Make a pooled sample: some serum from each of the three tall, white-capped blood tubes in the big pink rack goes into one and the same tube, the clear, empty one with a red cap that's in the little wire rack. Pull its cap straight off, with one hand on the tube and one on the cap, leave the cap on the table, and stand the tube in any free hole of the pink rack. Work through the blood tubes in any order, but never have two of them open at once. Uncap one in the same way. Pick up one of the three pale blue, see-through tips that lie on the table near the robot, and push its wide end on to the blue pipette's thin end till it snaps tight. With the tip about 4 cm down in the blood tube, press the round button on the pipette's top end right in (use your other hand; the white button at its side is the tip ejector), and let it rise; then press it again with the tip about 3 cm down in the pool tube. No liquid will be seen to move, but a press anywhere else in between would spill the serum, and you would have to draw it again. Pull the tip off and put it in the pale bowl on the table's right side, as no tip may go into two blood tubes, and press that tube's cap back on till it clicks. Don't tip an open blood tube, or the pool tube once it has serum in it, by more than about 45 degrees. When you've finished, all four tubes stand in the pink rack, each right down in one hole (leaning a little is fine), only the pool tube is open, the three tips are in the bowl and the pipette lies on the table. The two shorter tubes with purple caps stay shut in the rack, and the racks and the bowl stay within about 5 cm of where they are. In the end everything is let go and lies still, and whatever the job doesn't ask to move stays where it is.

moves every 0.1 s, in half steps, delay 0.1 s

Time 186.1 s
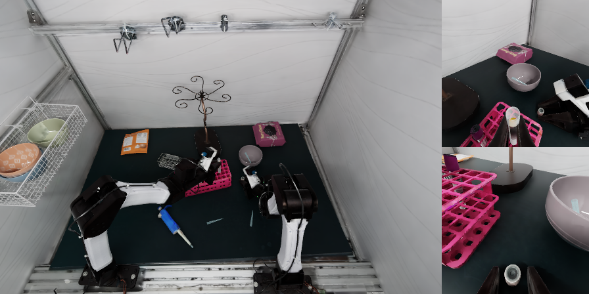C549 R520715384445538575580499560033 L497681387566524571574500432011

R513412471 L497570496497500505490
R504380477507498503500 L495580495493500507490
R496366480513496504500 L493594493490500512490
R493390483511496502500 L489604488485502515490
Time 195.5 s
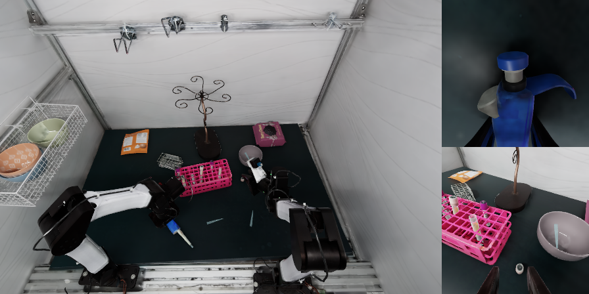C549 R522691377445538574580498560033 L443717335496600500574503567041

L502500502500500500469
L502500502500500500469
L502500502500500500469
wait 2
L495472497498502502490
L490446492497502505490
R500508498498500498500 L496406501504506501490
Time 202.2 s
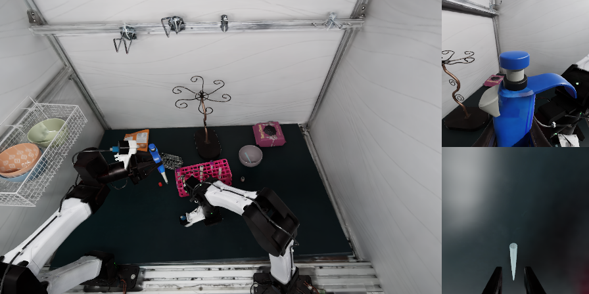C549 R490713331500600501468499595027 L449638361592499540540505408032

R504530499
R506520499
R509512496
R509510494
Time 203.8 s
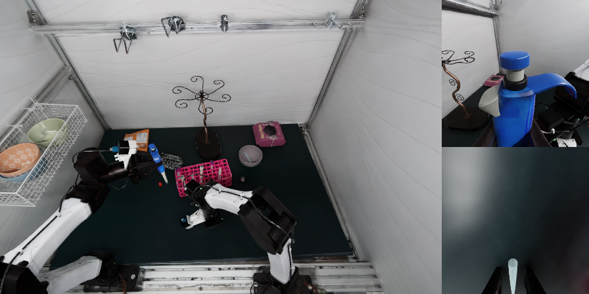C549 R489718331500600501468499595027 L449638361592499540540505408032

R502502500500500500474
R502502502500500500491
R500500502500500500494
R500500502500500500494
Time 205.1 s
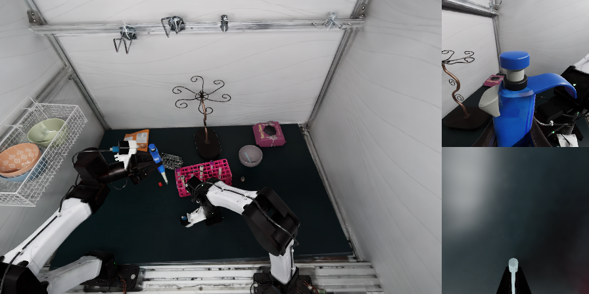C549 R490714331498600499467500594007 L449638361592499540540505408032

R469422531488508592494
R466432525487504596494
R458430527489502600494 L518500498502506500490
R453420532493502606494 L534502497502512500490
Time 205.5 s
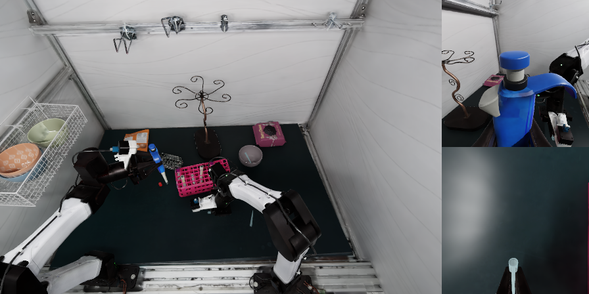C549 R490706337458591494479497598007 L449638361592499540540505408032

R451408540497502609494 L555504497502518500490
R454400544502504610494 L567502497502522500490
R456392547504504609494 L569494496506522499490
R464392546504504609494 L567482497510522498490
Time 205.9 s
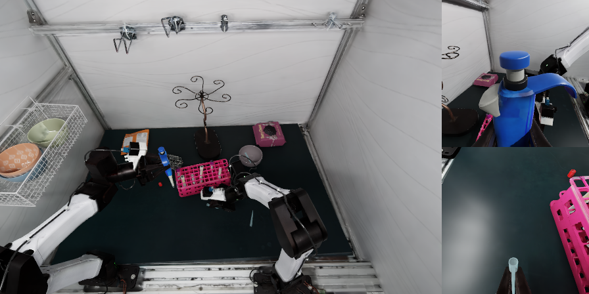C549 R487701343423564495489495599007 L457642360595502531531501405032

R471402538500502600494 L567474497513522495490
R479418527495500589494 L567474497513522495490
R470428522496496570494 L569478496511524496490
R460434522499494557494 L569478496511524496490
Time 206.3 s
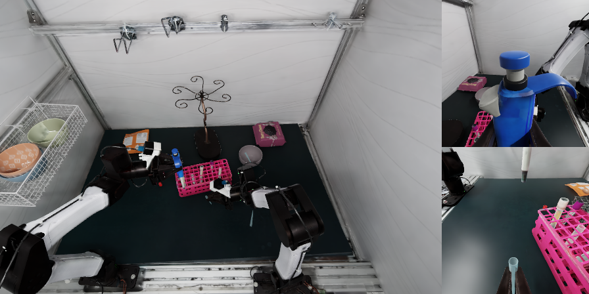C549 R483696348404529500500499600007 L467644360598502520520501402032

R453432520504492542494 L560478496511522496490
R450432516508492531494 L552478496511518496490
R460434506513490522494 L534476495511512496490
R477440507513494516494 L522474498511508496490
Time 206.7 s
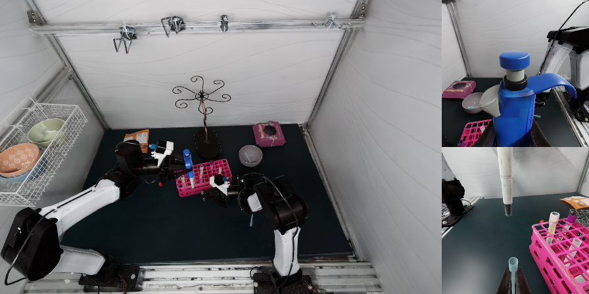C549 R478693351401512500500503600007 L476645359599502510510500401032

R491454508512496510494 L512474498511504496490
R495468503508496509494 L510476500509504496490
R495470503507496507494 L510478500509504496490
R495472503509496506494 L510478500509504496490
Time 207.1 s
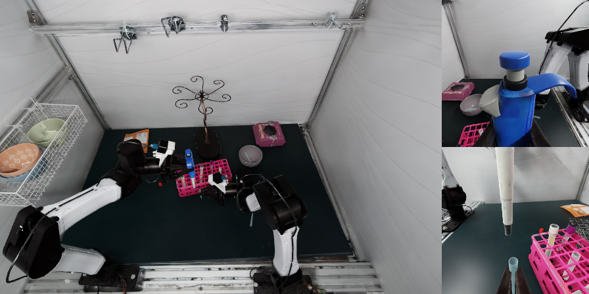C549 R477690351400509499500501600007 L477644359600502509509501400032

R495478503507496505494 L510482498507502496490
R496482501505496503494 L506490499505502497490
R498490498 L504496499
R500494498
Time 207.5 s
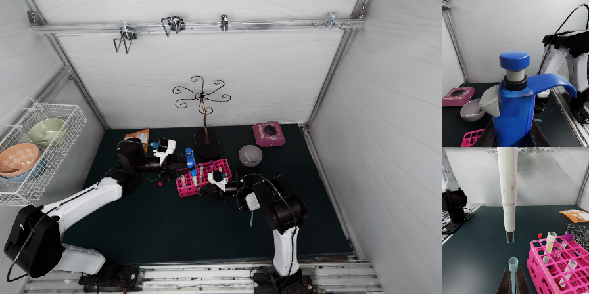C549 R476687352400507498498498600007 L478642359600500507507504400032

hold
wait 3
R496494501
R492488502
R488484500
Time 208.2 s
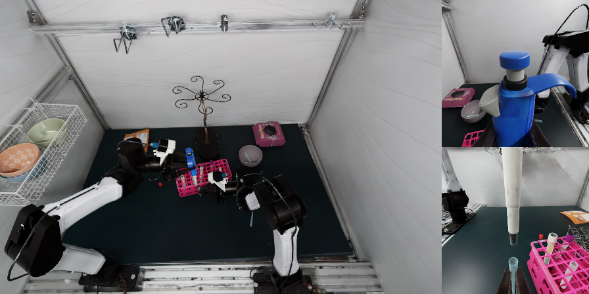C549 R476687352400506497497498600007 L478641359600499507507505400032

R488480500
R492484502
R497490505
R499494506
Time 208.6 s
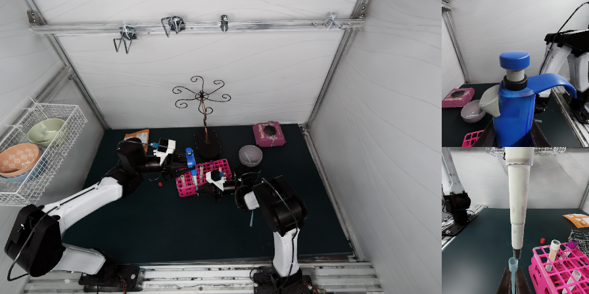C549 R474685351400506496495497600007 L478641359600499507507505400032

R499494506
R499490506
R499488504
R498488502
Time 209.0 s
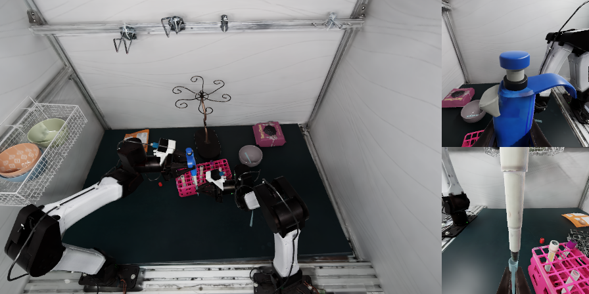C549 R474684351400506496496498600007 L478641359600499507507505400032

R500490502
R500492502
R498494502
R498494502
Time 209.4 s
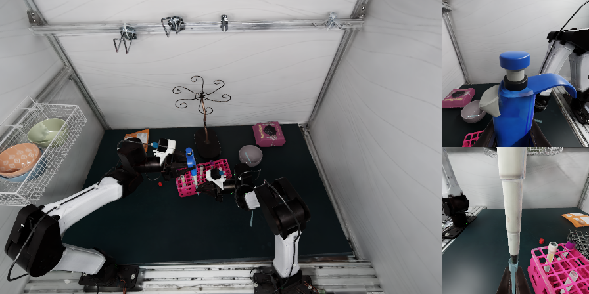C549 R474683352400507497497499600007 L478641359600499507507505400032

R498494502
R500494502
R500494502
R500494502
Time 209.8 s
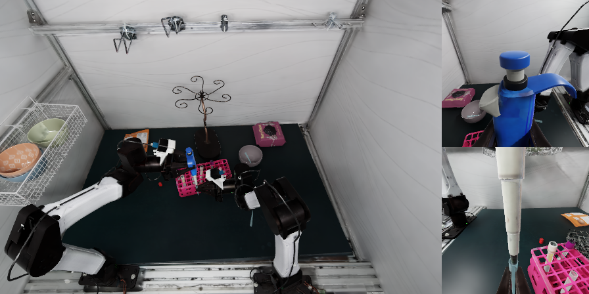C549 R474683352400507497497499600007 L478641359600499507508505400032

R500496500
R500496500
hold
hold
L500504500
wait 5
R502498502
R505498503
R507498503
R509498504
R511498506
R512498508
R511498506
R511498506
R507498505
R505498503
R502496502
R500496498
hold
R502496502
R502496502
R502496502
R502496502
R502496502
R502496502
R502496502
hold
hold
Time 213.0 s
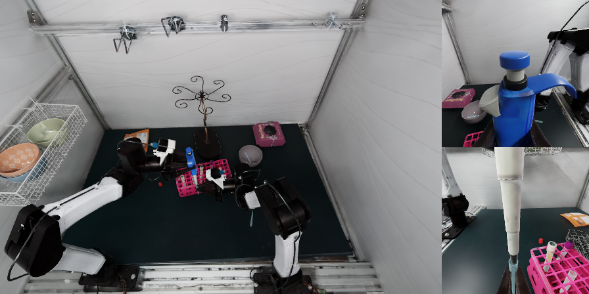C549 R474682352400507498497499600007 L478641359600499507507505400032

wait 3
R498480500511498504494 L500528500489500506490
R496460503520498508494 L500554502480500512490
R496436501531496512494 L500586500467500519490
R496414503542496516494 L500614500456498523490
R496392501553494520494 L497644496443498530490
R495368497564494526494 L495672493432498536490
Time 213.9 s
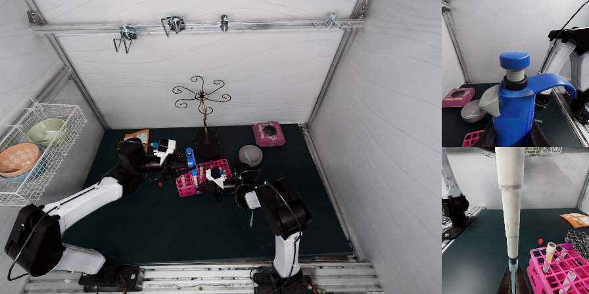C549 R474682352400507498497499600007 L478641359600499507507505400032

R495370497564494526494 L494670491432498536490
R496372499562494524494 L494660491434500536490
R498396502551496520494 L496622493449500529490
R499418504540496516494 L499590496461500520490
R499440504529498511494 L499566496473500516490
R496462503518498507494 L500542500484500509490
R498476502511498504494 L500524500491500506490
R498488502504500501494 L500506500498500502490
R500494502502500502494 L500500498500500500490
R500498500500500500494 L500494498502500500490
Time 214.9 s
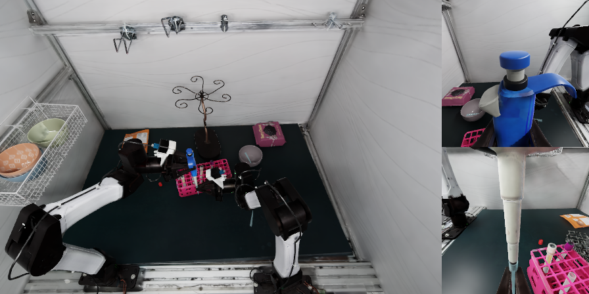C549 R474682352400507497497498600007 L478643359600500508508504400032

L500496498
L500496498
L500496498
hold
hold
L500496498
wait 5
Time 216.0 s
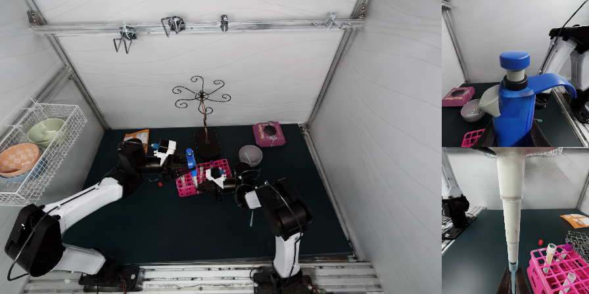C549 R474681352400507497497498600007 L478642359600500508508505400032

hold
R500500502500500500520
R500500502500500500520
R498502500500500500516
R502516498 L498490502507500496490
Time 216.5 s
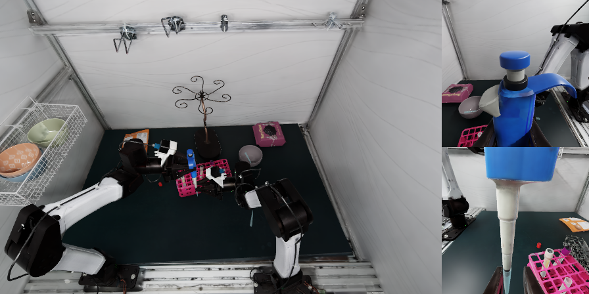C549 R474679352400505497497495600025 L478644359600502508508501400032

R502526498491500496500 L498486502509500494490
R502526498489502496500 L500486500509500494490
R501526494491500496500 L500488500507502496490
R502526491491498496500 L500492500505502497490
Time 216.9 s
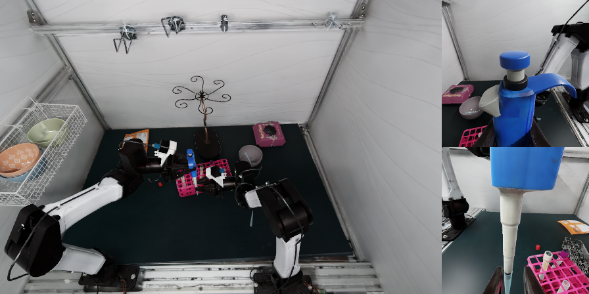C549 R474678352400505497497493600026 L478643359600501508508502400032

R524526499489502496500 L500498500502502500490
R546528507489506494500 L502502498498502500490
R573520510488526490500 L500482502
R588508511487544488500 L501460506498500500490
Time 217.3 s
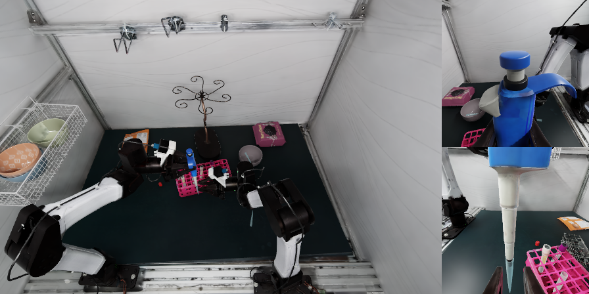C549 R478680353400506500500497600026 L478642359600500508508504400032

R592490502491556484500 L511432524502496498490
R593482508492564479500 L522416538505492497490
R599482537491560475474 L543444561504486497490
R604492563486554472474 L561484580500480498490
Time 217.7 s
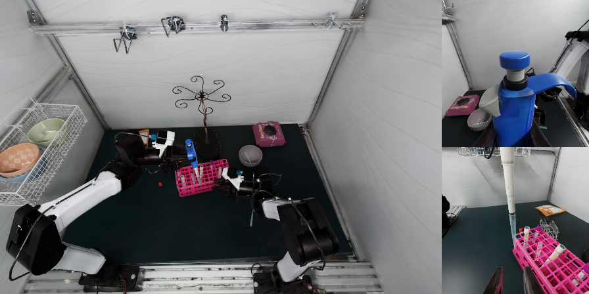C549 R491676354404512525525497597018 L480631362600496508508510401032

R599502578480544471491 L575516589494478499490
R587502576480534473500 L576520595496476499490
R564502554484522479500 L564502585501478496490
R548506537487516484500 L551482573507480493490
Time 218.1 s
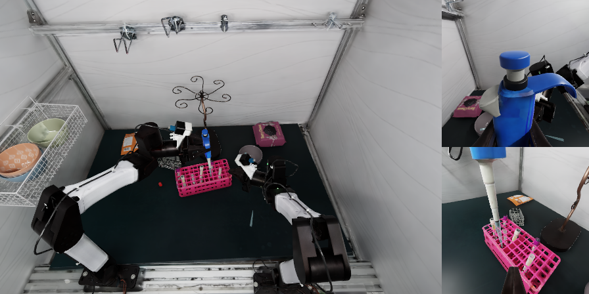C549 R506671367414524546546496589000 L492635374599498515515508402032

R528514517487508488500 L535484552507484493490
R514518507490504492500 L524494538503488495490
R507516503493502495500 L515506525500492498490
R505514503495502497500 L513512522498496500490
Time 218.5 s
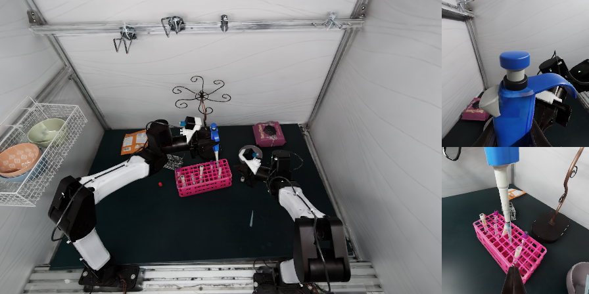C549 R510671369418530548550497587000 L497636381598496521521509403032

R503510505 L509504516
R504508507 L506494511
R503508505 L504488507
R503504505 L504484507
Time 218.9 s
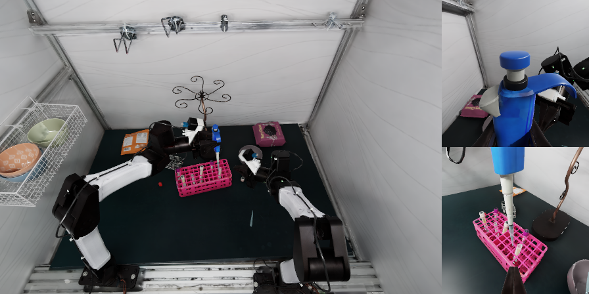C549 R510672369418531548550497587000 L498639383598498521522508403032

R503498504 L504486507
R501496504 L504486507
L503490505
L503496505
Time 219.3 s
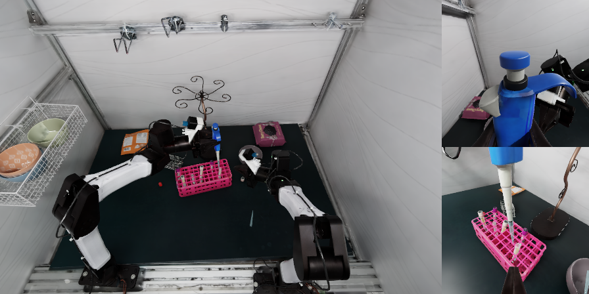C549 R510672370419532549550497586000 L498637383598496522522509403032

L503502504
hold
hold
hold
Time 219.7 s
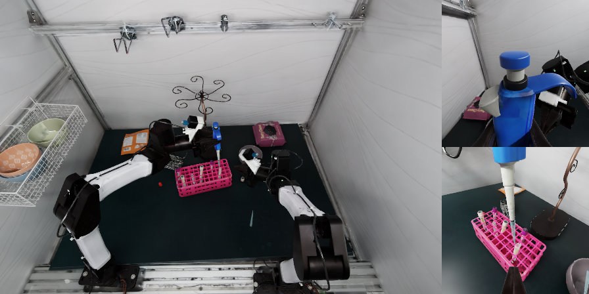C549 R510672370419532549551497586000 L498637384597496522523509403032

hold
L501500506
L503500514
L503500514
L500502510
L497502505
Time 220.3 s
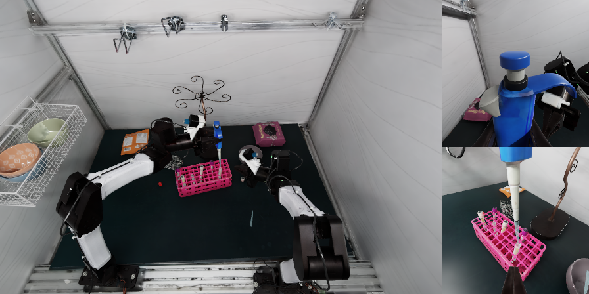C549 R510672370419532549551497586000 L499637385597496522523509403032

L496500503
L496500503
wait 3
L500510502498498502490
L501518506496498503490
L504524507495498503490
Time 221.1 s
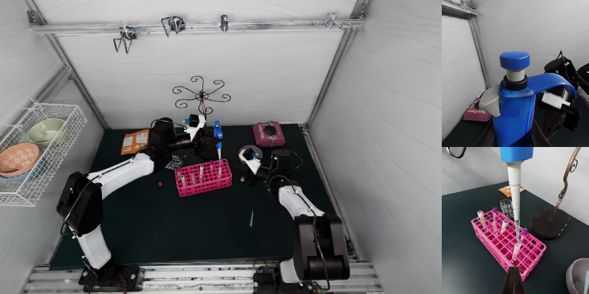C549 R510673370419532549551497586000 L499637385597496522523509403032

L504530509495498503490
L504532509495498503490
L504530509495500503490
L501522506
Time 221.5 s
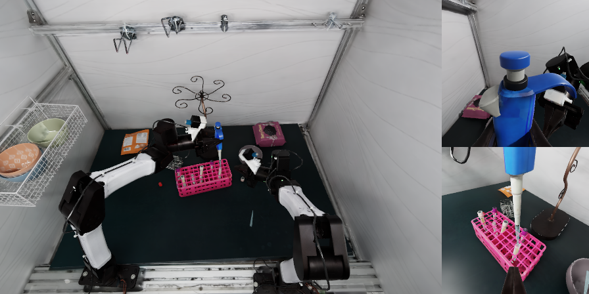C549 R510672370419532549551497586000 L500640386597498523523507403032

L501516504
L498510502
L498506500
L498506502
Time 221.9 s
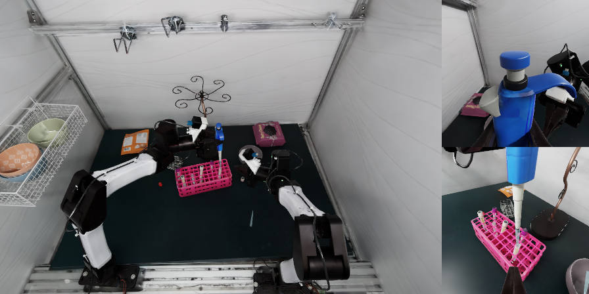C549 R510672370419532549551497586000 L500641387597499523523506403032

L498506502
L498506502
L498506502
L498506500
L498506500
L498506500
L498506500
L498506500
L498504500
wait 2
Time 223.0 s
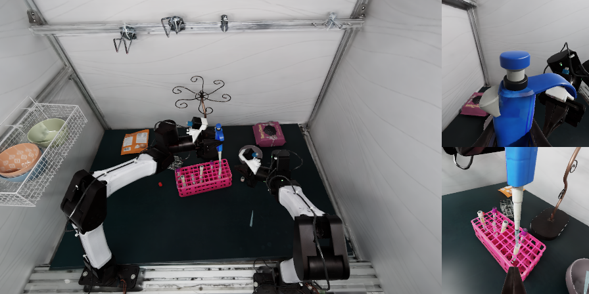C549 R510672370419532549551497586000 L500642387597499523523506403032

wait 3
R498478502500500502500 L502508502498500502490
R497456505501498506500 L503516505496498503490
R492408510504496511500 L506524509495498503490
R486370511507494515500 L506530509495500505490
R481338508508492519500 L506530509495500505490
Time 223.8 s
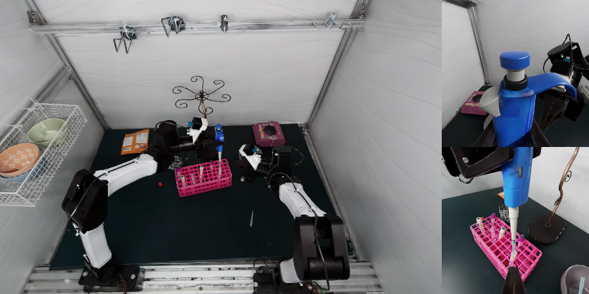C549 R510665373418528549551496586000 L500644388597500523523505403032

R480324504506492521500 L505526507495500503490
R479324498505490524500 L503516505
R479332496501490524500 L502508502
R465364501498490521500
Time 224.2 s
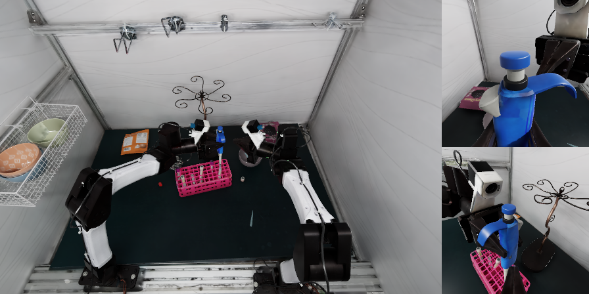C549 R508637378415515550549492587000 L501648389597502524524503403032

R453394509495490517500
R435458521488492513500
R427504533485496509500
R439526533487500505500
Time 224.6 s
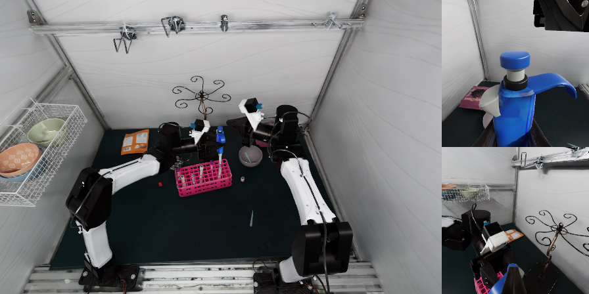C549 R501620379411507545544493589000 L501648389597502524524503403032

R453520530493504504500
R478508521500506502500
R492502512504506501500
R497508507504506501500
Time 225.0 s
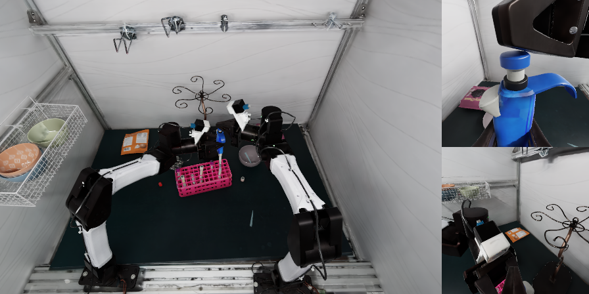C549 R494625383410509543543499590000 L501648389597502524524503403032

R499522504
R498532502
R498536502
R496528501
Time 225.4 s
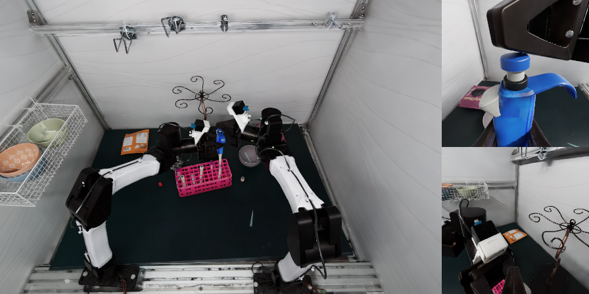C549 R494626383411507544544496590000 L501649389597503524524502403032

R496524501 L502494498
R498522498494502499500 L502494498
R498524498492502500500 L502494498
R496524499492502500500 L502494498
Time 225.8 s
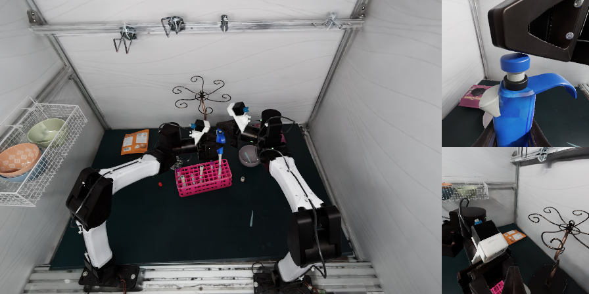C549 R494626383411505545544494589000 L501649389597503524524502403032

R498524498492502500500 L502494498
R498522498492502500500 L502494498
R498514498494502499500 L500494498
R498508498 L500492498
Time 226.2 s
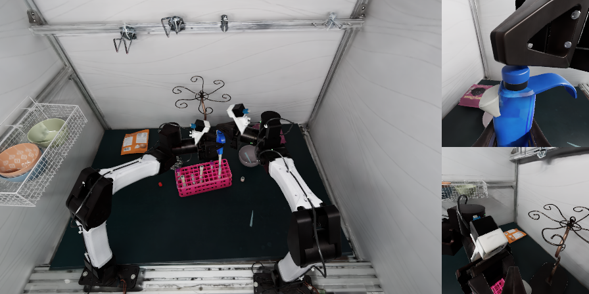C549 R494628384411506545545496589000 L501649389597503524524502403032

R497506496 L502490498
R497504496 L502490498
R497504496 L500490498
R497504496 L500490500
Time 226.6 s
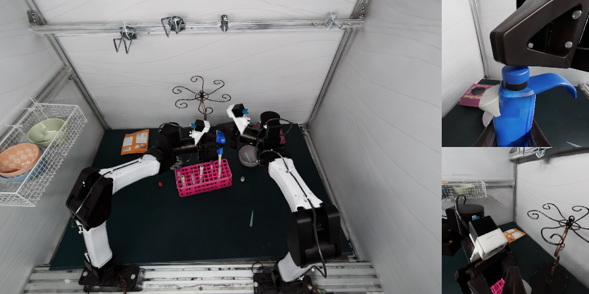C549 R494628384412506546546496589000 L501650390597503525524501403032

R497504496 L500490498
R499504496 L500490498
R500504498 L500490500
R500504498 L500490500
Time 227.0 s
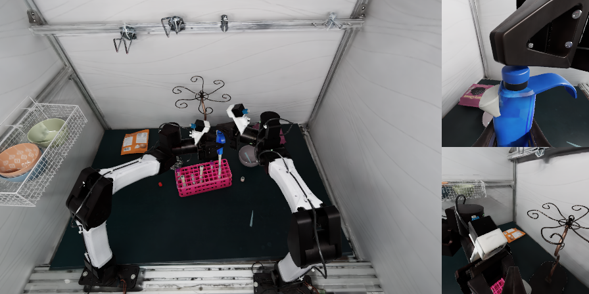C549 R493628384412507547546496589000 L501649389597503524524501403032

R500504498 L500490500
R500504500 L500490500
R498498498 L500492500
R498490498496498499500 L500492500
R498480498 L500492500
R498470498 L500492500
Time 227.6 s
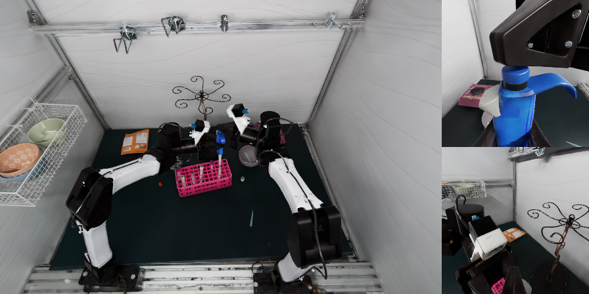C549 R494628384412507546546497589000 L501649389597503524524501403032

R501462496502496500500 L500492502
R503456493506496501500 L500496502
R523456483509496502500
R546452474511496502500
